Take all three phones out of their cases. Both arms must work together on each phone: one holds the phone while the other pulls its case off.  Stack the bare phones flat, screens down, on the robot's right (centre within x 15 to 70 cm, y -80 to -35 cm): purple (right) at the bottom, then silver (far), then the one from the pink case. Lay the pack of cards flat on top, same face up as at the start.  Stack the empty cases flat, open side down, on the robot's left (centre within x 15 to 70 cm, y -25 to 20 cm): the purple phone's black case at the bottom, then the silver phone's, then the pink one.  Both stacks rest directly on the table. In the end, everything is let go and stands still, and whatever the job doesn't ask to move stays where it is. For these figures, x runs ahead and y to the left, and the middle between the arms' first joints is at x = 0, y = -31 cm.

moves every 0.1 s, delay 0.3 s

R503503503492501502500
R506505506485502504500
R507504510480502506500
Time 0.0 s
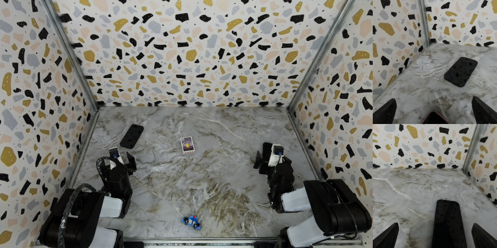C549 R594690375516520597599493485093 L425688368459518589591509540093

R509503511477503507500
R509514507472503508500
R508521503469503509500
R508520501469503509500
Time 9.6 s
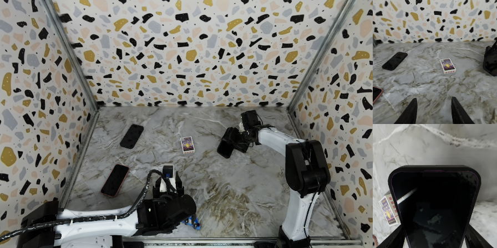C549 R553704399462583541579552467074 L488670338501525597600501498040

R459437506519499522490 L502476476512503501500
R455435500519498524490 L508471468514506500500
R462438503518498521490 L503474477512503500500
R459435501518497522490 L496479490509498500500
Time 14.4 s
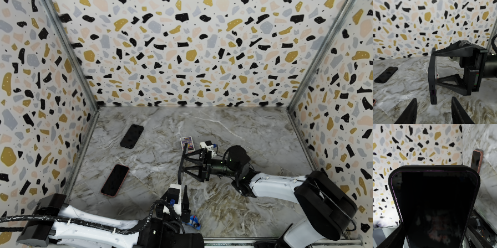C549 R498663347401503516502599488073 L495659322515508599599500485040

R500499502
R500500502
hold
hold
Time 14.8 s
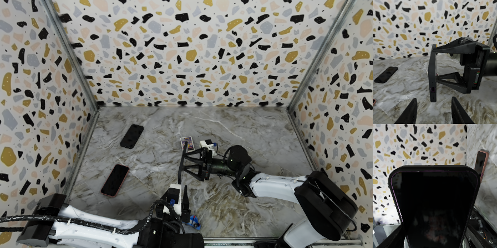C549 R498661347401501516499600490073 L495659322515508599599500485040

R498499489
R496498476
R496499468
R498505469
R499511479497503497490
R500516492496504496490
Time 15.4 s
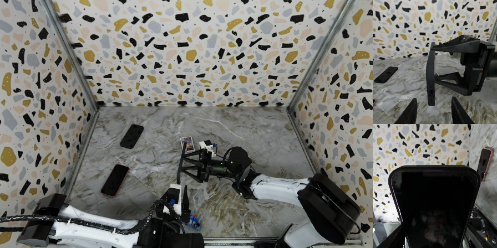C549 R497658342401498515497600492073 L495659322515508599599500485040

R501517495496504495490
R501517495496504495490
R501516492496503495490
R500515490496502496490
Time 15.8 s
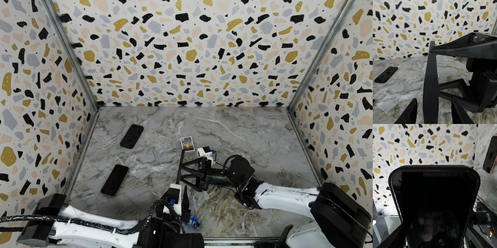C549 R496656334401496513495600494073 L495659322515508599599500485040

R501515492497502496490
R501516494496502495490
R501515494497502495490
R501514495497502495490
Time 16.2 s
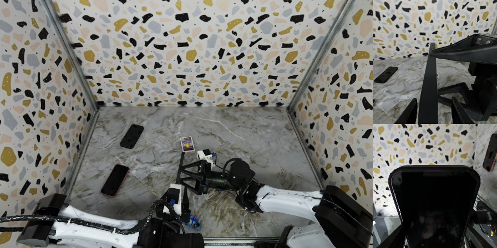C549 R495656331401497514496600494073 L495659322515508599599500485040

R501515497497502496490
R502517500497502495490
R502518501497502495490
R502517501497502495490
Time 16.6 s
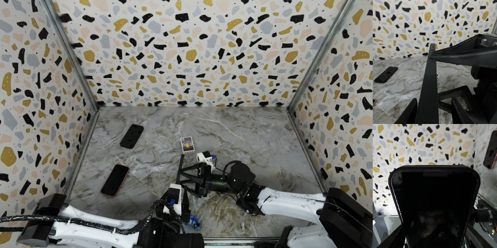C549 R495655328401497514496600494073 L495659322515508599599500485040

R502517501497502496490
R501514501497501496490
R500509500499501497490
R500504500
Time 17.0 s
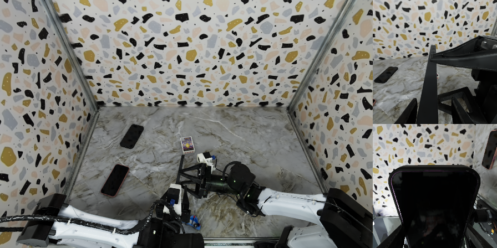C549 R495657328401498515497600492073 L495659322515508599599500485040

hold
hold
hold
hold
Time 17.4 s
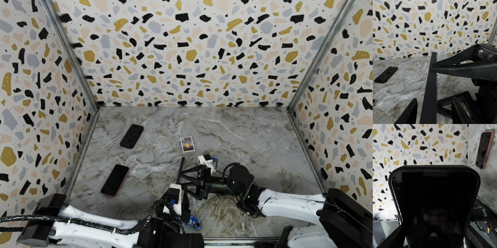C549 R496660328401501516500600490073 L495659322515508599599500485040

L500500500500500500460
L500500500500500500460
L500500500500500500483
L500501500500500502492
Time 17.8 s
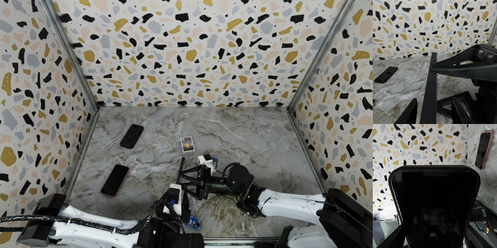C549 R496660328401502517500600491073 L495659322515508599599500485028

L500501500500500502492
L499501500500500502492
hold
hold
hold
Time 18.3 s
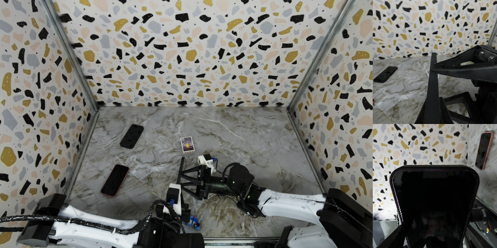C549 R496660328401501517500600491073 L495658322515508599599499485009

hold
R499500500500499500514
R499500500500499500509
R499500500500500500507
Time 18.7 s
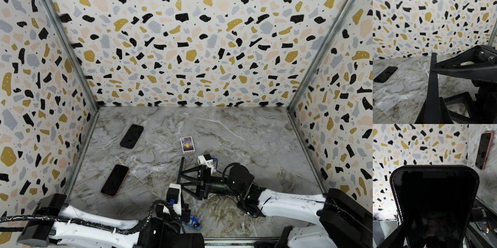C549 R496660328401501517500600491073 L495658322515508599599499486009

L500497501
L500497501
L500497500
L500498500501500497492
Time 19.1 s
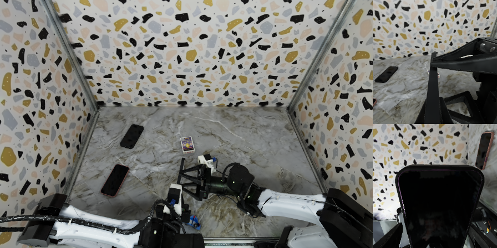C549 R496659328401501517500600491083 L495659322515509598599502485009

L499498500501500497492
L499498500501500496492
L498499500
L498500501
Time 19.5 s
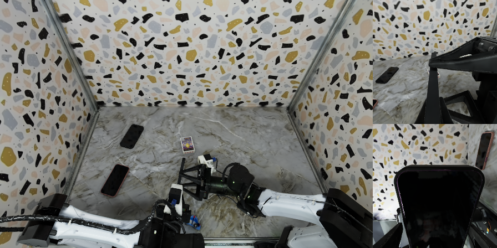C549 R496659328401501517500600491083 L495659322515509598599503484009

hold
hold
hold
hold
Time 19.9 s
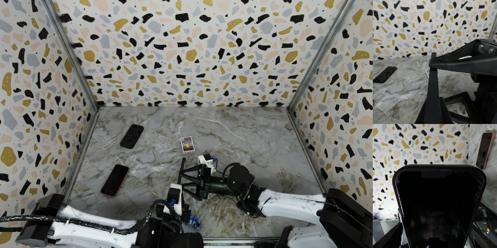C549 R496659328401501516500600492083 L495659322516509598599500484009

L498499500
hold
hold
L498499500
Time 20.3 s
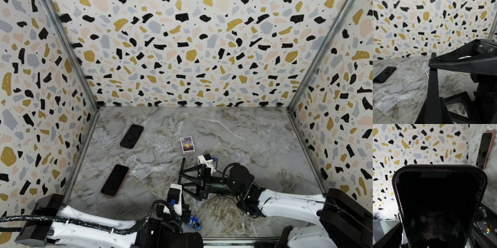C549 R496659328401501516500600492083 L496659322516509598599500484009

R502501500 L498499500
R503501500
R503501500
R503501500
R503501499
R503501499
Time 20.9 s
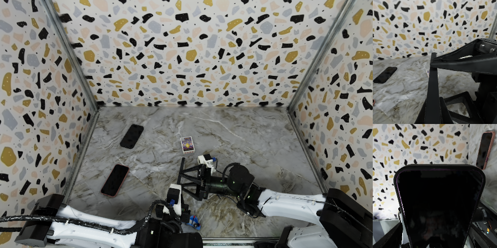C549 R496659328401501516500600492083 L495659322516508598599501484009

R503501499
R502501499
R502501499
R502502499
